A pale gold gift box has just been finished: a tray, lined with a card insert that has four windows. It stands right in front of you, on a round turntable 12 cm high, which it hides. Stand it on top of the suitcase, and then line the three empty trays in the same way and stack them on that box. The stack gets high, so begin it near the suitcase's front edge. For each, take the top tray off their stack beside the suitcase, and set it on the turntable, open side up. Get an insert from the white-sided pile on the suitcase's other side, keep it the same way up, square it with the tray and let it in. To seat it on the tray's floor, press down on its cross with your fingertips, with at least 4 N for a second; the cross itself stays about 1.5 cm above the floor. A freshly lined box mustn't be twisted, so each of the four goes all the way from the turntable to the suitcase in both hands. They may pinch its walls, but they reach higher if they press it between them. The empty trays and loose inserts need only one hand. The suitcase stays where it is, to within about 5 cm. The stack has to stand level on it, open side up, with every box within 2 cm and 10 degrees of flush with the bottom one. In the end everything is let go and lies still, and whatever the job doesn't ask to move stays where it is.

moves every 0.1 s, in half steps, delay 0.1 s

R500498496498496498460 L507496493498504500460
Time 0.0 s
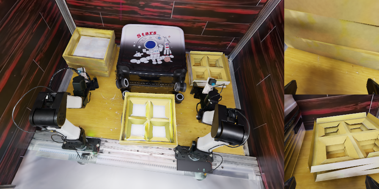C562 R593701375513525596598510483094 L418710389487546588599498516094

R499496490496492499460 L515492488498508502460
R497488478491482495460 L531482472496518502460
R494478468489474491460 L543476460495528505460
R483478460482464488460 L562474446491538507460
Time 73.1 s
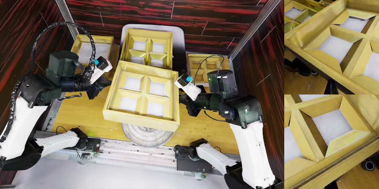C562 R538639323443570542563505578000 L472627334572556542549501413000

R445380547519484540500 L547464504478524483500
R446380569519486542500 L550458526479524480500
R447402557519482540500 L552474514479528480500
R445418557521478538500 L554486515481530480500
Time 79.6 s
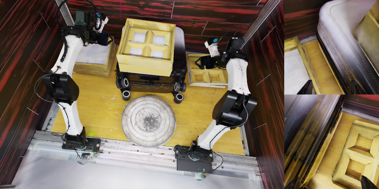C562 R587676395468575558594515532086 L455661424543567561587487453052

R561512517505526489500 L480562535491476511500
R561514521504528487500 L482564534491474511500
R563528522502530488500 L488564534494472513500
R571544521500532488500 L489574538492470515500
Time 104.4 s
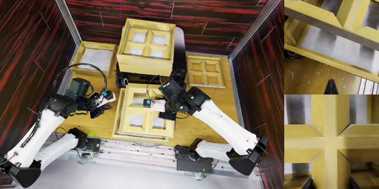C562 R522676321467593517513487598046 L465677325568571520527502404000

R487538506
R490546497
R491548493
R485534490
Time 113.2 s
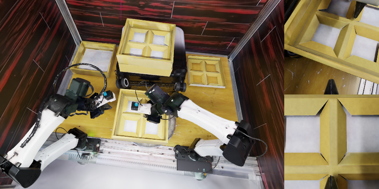C562 R508688320451587508515499599000 L465677324567571520527501404000

R570450493503520512500
R573462491500522512500
R577470486498522512500
R553482487497514508500
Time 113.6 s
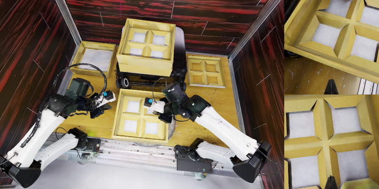C562 R521679320446582518528497596000 L465677324567571520527501404000

R553490487497512510500
R561496488498512512500
R573496489500516514500
R571504485502514516500 L498516498
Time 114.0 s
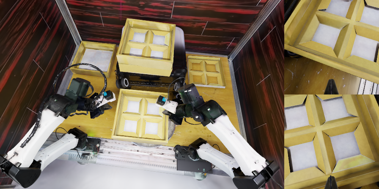C562 R532677320444579526540498592000 L465677324567571520527501404000

R566518482502512518500 L496530499500498500500
R546526484500506514500 L496532499
R520544485501498512500 L498550498500494500500
R497556488503492510500 L502556502502494498500
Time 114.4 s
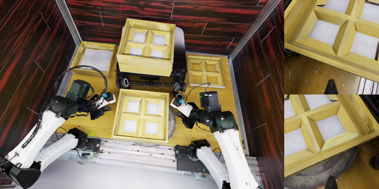C562 R543680318442574534550499586000 L464681324567572520528501404000

R493558493501494508500 L502554502502492500500
R481532506507498507500 L515534504504494500500
R468510518511498507500 L527514509506494497500
R458500519509500507500 L535508508504494498500
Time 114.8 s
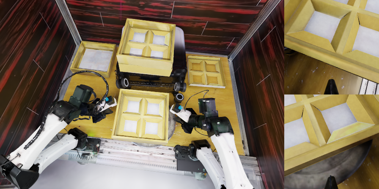C562 R541689315439573531546501589000 L466687322567572520528500404000

R461496523504504503500 L533506510502492500500
R475494525504510501500 L524506513502492500500
R483494526504512501500 L516508514502490500500
R481494525504510503500 L518502512502494498500
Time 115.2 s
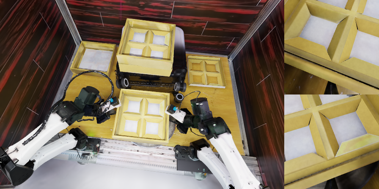C562 R537690315439573530546501589000 L469688323565573521530501405000

R472482516506498513500 L528488500502506486500
R463470509507488525500 L539474493501518474500
R463468509507486527500 L539474491501518474500
R463470509507486525500 L539474491503518473500
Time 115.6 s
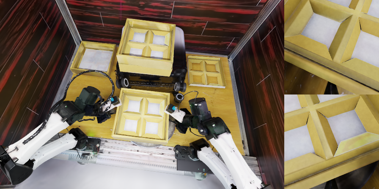C562 R537690315440574531547502588000 L469688323564573522533500405000

R463470509509484523500 L539474487503518475500
R463470509509484521500 L537474487503518475500
R463470509511484521500 L537474487503518475500
R463468509511486521500 L537474487503518475500
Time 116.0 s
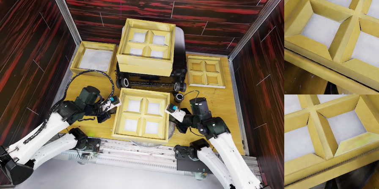C562 R537690316439573531548503588000 L469688323565573522532500405000

R463468509509486521500 L539474487503518475500
R463468509509486521500 L539474487503518475500
R454452502515486524500 L545454486508520471500
R447434495522486528500 L552436483512520466500
R446420485520488532500 L551424473511516462500
R447410482519494536500 L552412461507514461500
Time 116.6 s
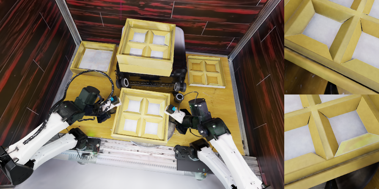C562 R536689313440574531547501588000 L469688323564573524533502406000

R448382490517498540500 L553386457505512457500
R449358494515500540500 L551366457503510457500
R449366508517500540500 L551382471503510459500
R447348515519500542500 L549374476499510462500
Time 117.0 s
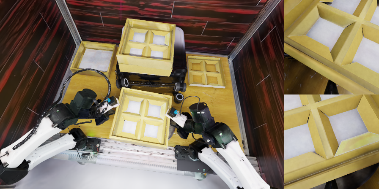C562 R537682308440573533551503586000 L470676319568567529537502407000

R446334519518500544500 L548366478497512464500
R446346521519496542500 L546382480498514468500
R447340529519496542500 L546380484498514468500
R447338529517496538500 L544384484493514473500
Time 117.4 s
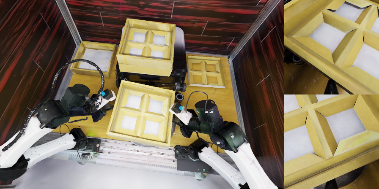C562 R537668308439570537556504583000 L470661320571561534542501409000

R447356529517494536500 L544406482493516477500
R447388527519490536500 L544436480493520479500
R446422523518488534500 L543474474494524481500
R446430521518486534500 L543484472492524483500
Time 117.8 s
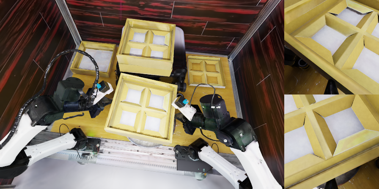C562 R537659309439569540559505581000 L471652321572559536545500411000

R446430521518486534500 L541482473494524483500
R446430521518484532500 L541482473494524483500
R446430521518484532500 L541482473494524483500
R446430519518484532500 L541482473494524483500
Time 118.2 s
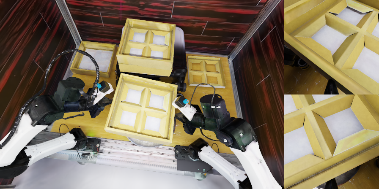C562 R537659309439569540559506581000 L471652321572559536545499411000

R444430519520484532500 L543482472494524483500
R446430519520484534500 L541482473494524483500
R446430519520484534500 L541482475494524483500
R447390527519488536500 L544442480493522479500
R448348535519490538500 L545402488493518477500
R446354533519490538500 L545406488493518477500
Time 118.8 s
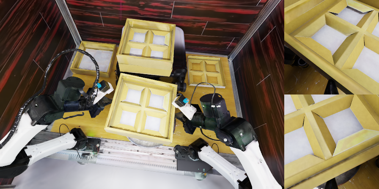C562 R537654310439568541561506579000 L471647322572559537547499412000

R446350533519488538500 L545396488493518475500
R445352527513486539500 L545398488489518477500
R447368525512486535500 L545416486487520477500
R447364527511486537500 L547408490487520475500
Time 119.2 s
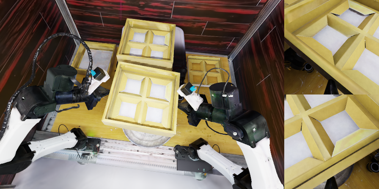C562 R537637316439563548566506575000 L471631326572554542552498414000

R446364523508484535500 L549408486485522478500
R451352540508488535500 L553390501485522476500
R452358552508488535500 L552394516487520473500
R454394564504484534500 L554428527485524476500
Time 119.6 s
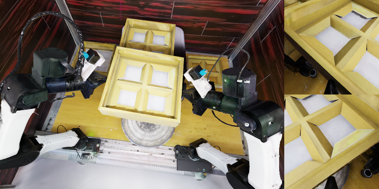C562 R537620321438557554569508572000 L471615331573550547557494418000

R457422574502482532500 L555454535483526478500
R455446558502478528500 L555474519485530480500
R453456560505476526500 L557482523489532479500
R453460562509476527500 L558484527495534476500
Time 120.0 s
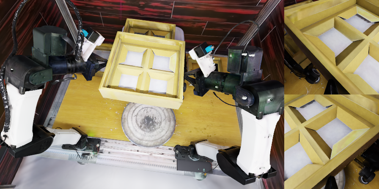C562 R538616334439557555574516566000 L472613344570553548563488423000

R452458567514474529500 L562474525499536474500
R451456575518474528500 L565470534502536471500
R450456583520476528500 L568466542506534469500
R448458583522476528500 L568466542508534469500
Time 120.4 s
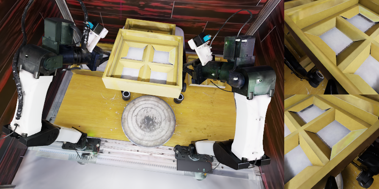C562 R538618345439557555575520563000 L473616355570554547564483425000

R448458585522476530500 L570466544508534469500
R446458585522476530500 L574466545508534469500
R444460582518474530500 L574464541508534469500
R442464584516476530500 L576464543508534467500
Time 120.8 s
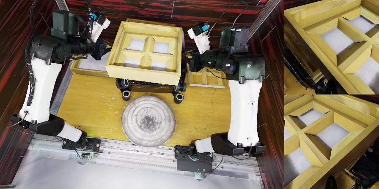C562 R539619360439554558577521561000 L474619370569552550567481428000

R440462584516476530500 L580460540508534467500
R437456574518474530500 L581456534510536467500
R435454575520472530500 L583460534510538465500
R433456575520468532500 L585466534508540465500
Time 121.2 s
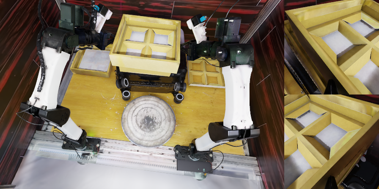C562 R540622374440552561578523557000 L475620384569549553569478431000

R431458559518466530500 L585466520508542467500
R430466555518466530500 L589472517508544467500
R425468546518466530500 L588476509506544467500
R425464530518464530500 L586470491508546469500
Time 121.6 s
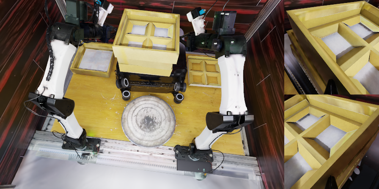C562 R541624387439549563578526556000 L476623396571545554569475432000

R424474522517460526500 L585476483509548473500
R423482516515458524500 L585480473509550475500
R422484506513458521500 L584476463509550477500
R423494500510458519500 L583484457507552479500
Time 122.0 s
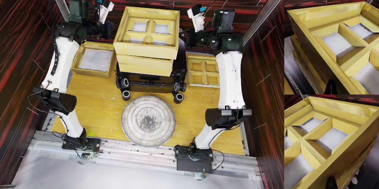C562 R542625392436545563577527558000 L477625402572543554567473431000

R423498494510458519500 L583490453507554479500
R424496489512456519500 L583490451507554479500
R424494485512458517500 L582494449508552481500
R423484481516460516500 L582496445508550481500
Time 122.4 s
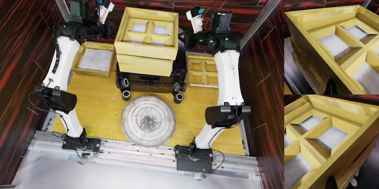C562 R542629394435545561575529559000 L477627403575542552565473429000

R423482481516460518500 L582496445506548481500
R421480478514462518500 L579492442506546481500
R422470474516462518500 L579484436506546481500
R422466470516462516500 L578480434506544481500
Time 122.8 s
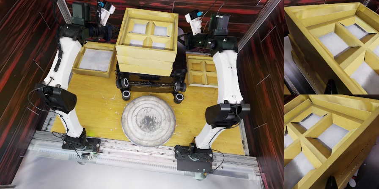C562 R542633396434545560575530559000 L477630405575542551564473428000

R421466468514462516500 L578480432504544483500
R421466468512462517500 L578480432502544484500
R421466468512462517500 L578480432502544484500
R421466468512462517500 L578480432502544484500
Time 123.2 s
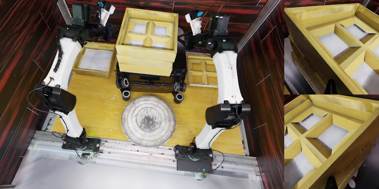C562 R542633396434545560575529559000 L477630405575541551564473428000

R421466468512462517500 L578480432502544484500
R421466468512462517500 L578480432502544484500
R421466468512462517500 L578480432502544484500
R421466468512462517500 L578480432502544484500
R430470471512466515500 L571482439500542486500
R438474474512470515500 L563484444500538486500
R459482481511476511500 L545488458500530488500
R480490488511484507500 L527492474501524492500
R509492489507490505500 L502494484499518494500
R535494490506496501500 L477496495500512496500
